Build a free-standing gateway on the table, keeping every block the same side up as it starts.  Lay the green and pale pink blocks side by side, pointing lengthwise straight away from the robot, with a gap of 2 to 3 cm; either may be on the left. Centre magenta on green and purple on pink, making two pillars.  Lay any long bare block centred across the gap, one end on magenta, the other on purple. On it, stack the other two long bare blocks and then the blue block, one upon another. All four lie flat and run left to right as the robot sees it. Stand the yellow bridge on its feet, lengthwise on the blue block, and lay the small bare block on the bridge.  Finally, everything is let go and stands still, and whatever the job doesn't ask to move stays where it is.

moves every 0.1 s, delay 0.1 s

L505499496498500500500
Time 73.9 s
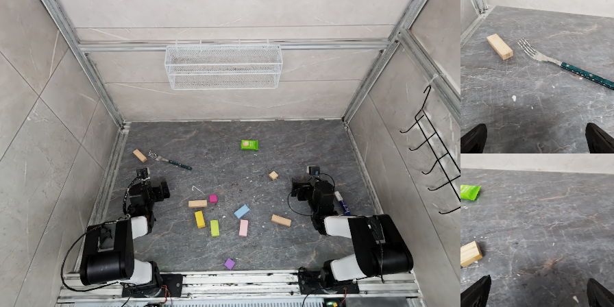C557 R579731363493545589600499508093 L420734360490551585599494515093

L510497493496500500500
L525493481490500499500
L539491472485499499500
L550493461479498499495
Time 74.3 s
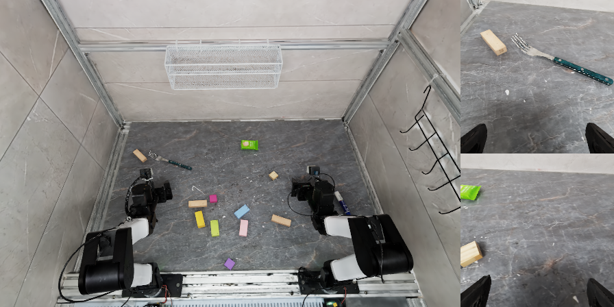C557 R579731363493545589600499508093 L426733357492555583599495513092

L551499455473496499495
L548507449469494500487
L545512444467492501489
L543514440466491502481
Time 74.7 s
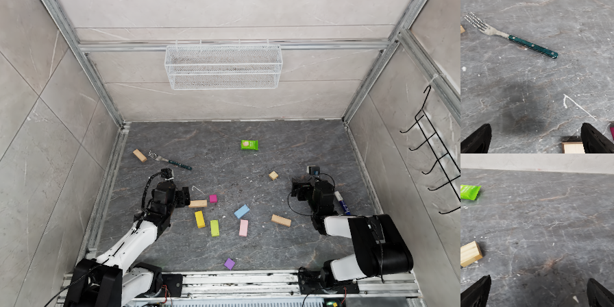C557 R579731363493545589600499508093 L449728346499570571600494507081

L541513440467490503486
L540514442468490504482
L539514442469491505489
L536513446471491505490
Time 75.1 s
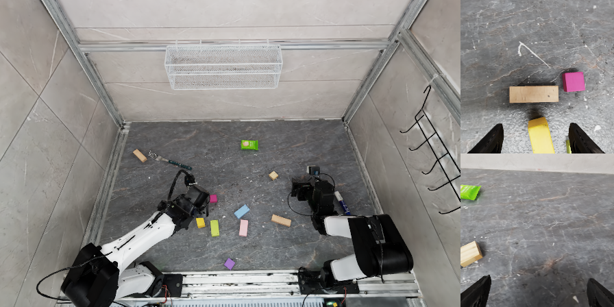C557 R579731363493545589600499508093 L469729330501588547600495507058

L535512449473492504495
L527514456476493503500
L521516462479494503500
L508514473485494504500
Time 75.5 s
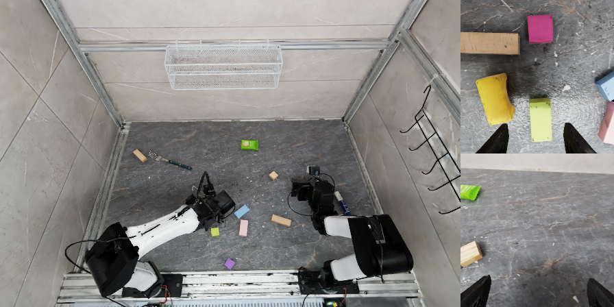C557 R579731363493545589600499508093 L484732318500597526599497510051

L500512483490496504500
L495506489494497503500
L494503492496498503500
L494503493496498504500
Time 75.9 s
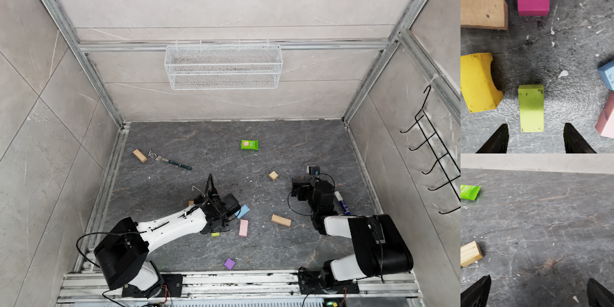C557 R579731363493545589600499508093 L487735314499598518599498514051

L493503494497499504500
L493503494497499504500
L493503494497499504500
L494503494497499504500
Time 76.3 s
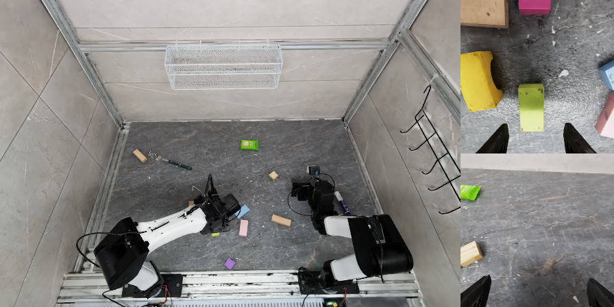C557 R579731363493545589600499508093 L487735314499598518599498514051

L495502495497500503500
L497501497
hold
hold
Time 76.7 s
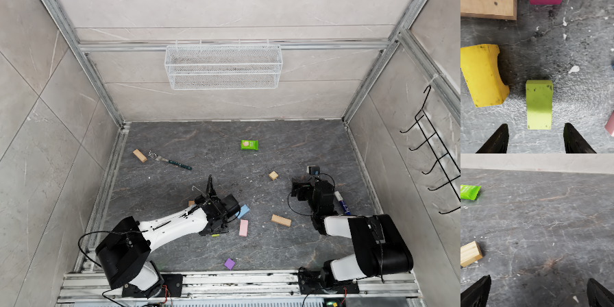C557 R579731363493545589600499508093 L485736312496599515599502515051

L502498501
L502499501
L501499501
hold
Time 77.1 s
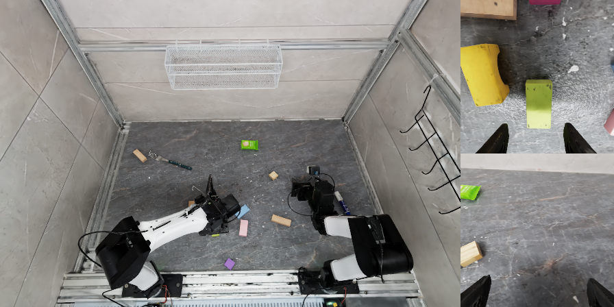C557 R579731363493545589600499508093 L485736312496599515599502515051

hold
L502512501
L503524502
L502529501
L499529499
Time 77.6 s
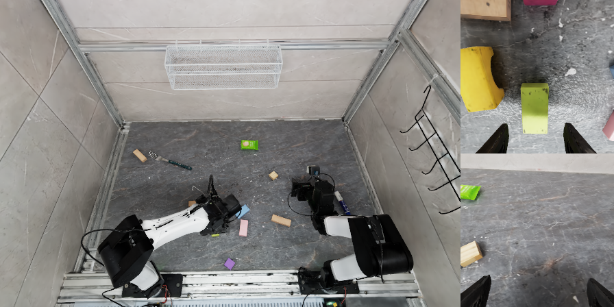C557 R579731363493545589600499508093 L486737313496599515599501515051

L499518499
L501510500
L500506500
L498506498
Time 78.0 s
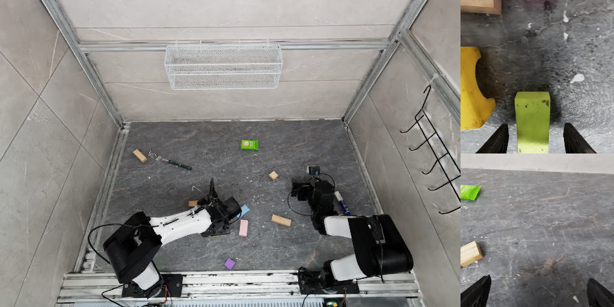C557 R579731363493545589600499508093 L487743313497599515599501515050

L496506497
L496506497
L496505497
L498503498
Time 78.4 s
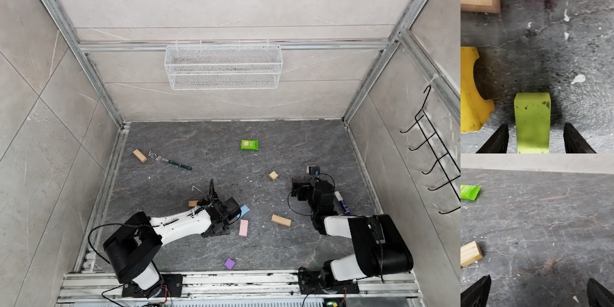C557 R579731363493545589600499508093 L486744313497599515599501515050

L499502499
hold
hold
hold
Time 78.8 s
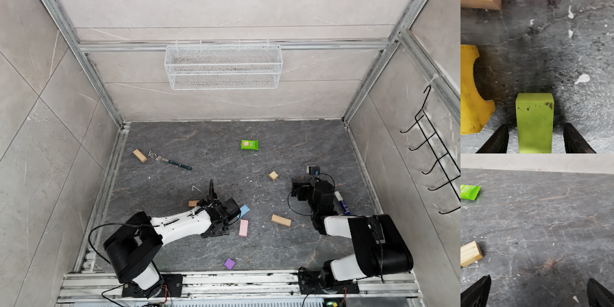C557 R579731363493545589600499508093 L486744313496599515599501515050

hold
L499500500501500500460
L499500500501500500460
L500500500501500500476
L500499501501500500481
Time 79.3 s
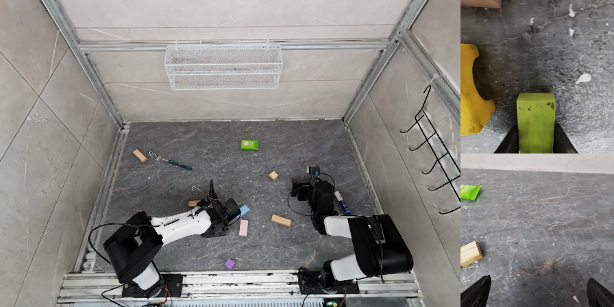C557 R579731363493545589600499508093 L486745313496599515599501515029

L500499501501500500481
L500499501501500500481
L500494501
L500489501
L501480497500502500490
L502471493501505500490
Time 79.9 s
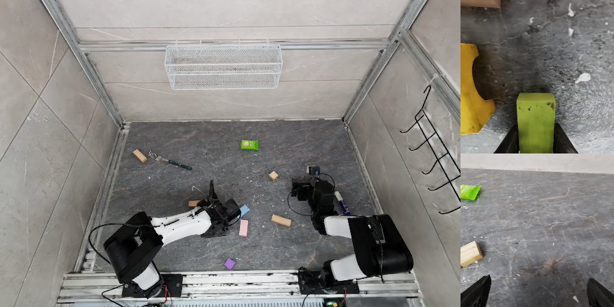C557 R579731363493545589600499508093 L486744312496599515599502514029

L507476489501508499490
L509485487502511499490
L506496491501508500490
L502501496501505500490
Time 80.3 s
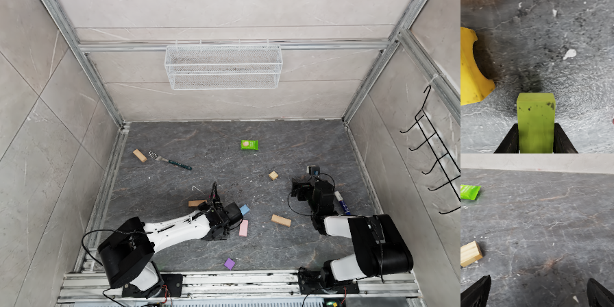C557 R579731363493545589600499508093 L487740308497599515600502506029

hold
L500498503
L502496504
L502496504
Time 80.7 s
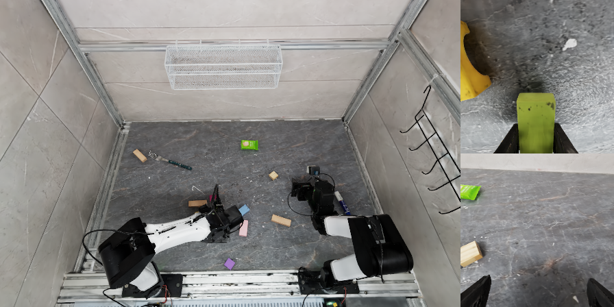C557 R579731363493545589600499508093 L487742307497599515600503504029

L501496504
L501496503
L501496503
L501496503
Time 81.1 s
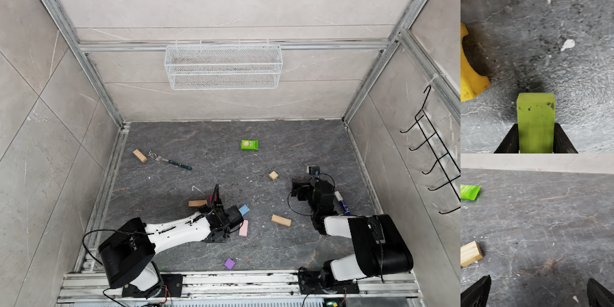C557 R579731363493545589600499508093 L487741307497599515600502503029

L501496503
L501496502
L501497502
L501498501
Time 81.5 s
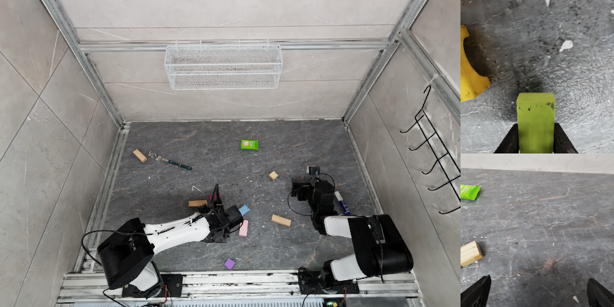C557 R579731363493545589600499508093 L487741307498599516600502503029

L501498501
L501499501
L501498501
hold
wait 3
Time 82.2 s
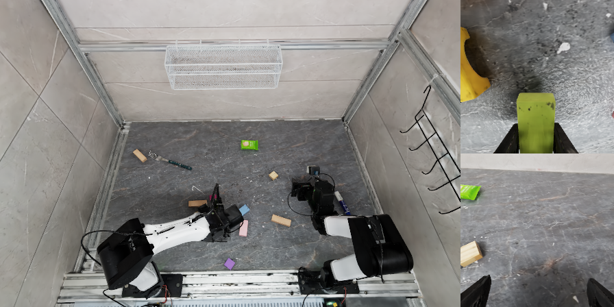C557 R579731363493545589600499508093 L488740307498599516600502503029

hold
L500504500
L500507500
L500510500
L500511500
L498514499
L496517498
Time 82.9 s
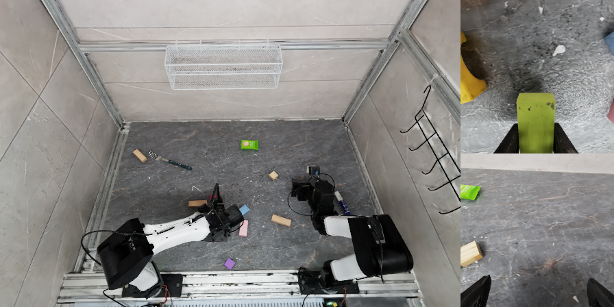C557 R579731363493545589600499508093 L489740308500598517600500503029

L495517497498500503490
L494515497498500503490
L495513497498500503490
L495512497498500502490
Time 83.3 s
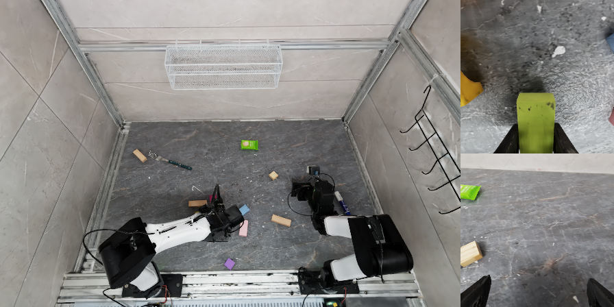C557 R579731363493545589600499508093 L489742308500598517600500503029

L494512497498500503490
L494512497498500503490
L494510497498500503490
L496506498
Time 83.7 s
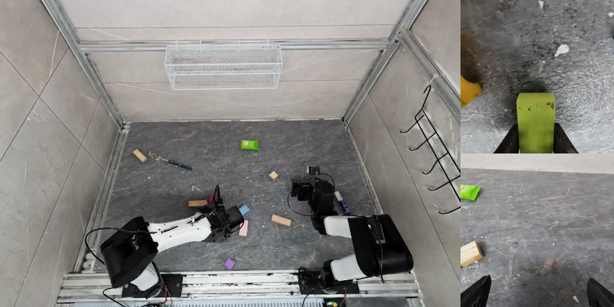C557 R579731363493545589600499508093 L488743308498599517600501503029

L499502499
hold
hold
L499501499500499500517
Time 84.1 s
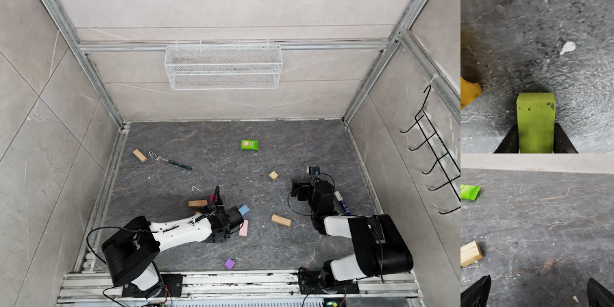C557 R579731363493545589600499508093 L488744307497599516600502503029

L499500500500500500517
L499500500500500500515
hold
hold
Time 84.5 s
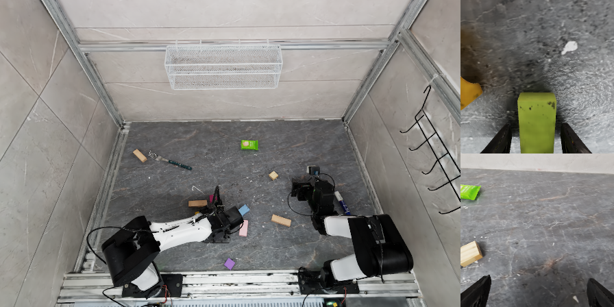C557 R579731363493545589600499508093 L488745307497599516600502503045

hold
L500495500
L500491500
L500477500
L501462500
L526457508501503498500
L548460513501507498500
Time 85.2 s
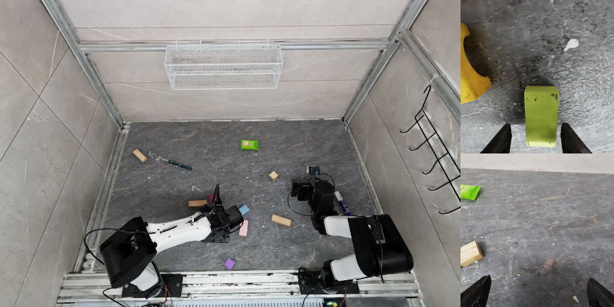C557 R579731363493545589600499508093 L488740307496599515600503503045

L561480514500509499500
L562499510498511502500
L547512505498510503500
L539514504498508501500
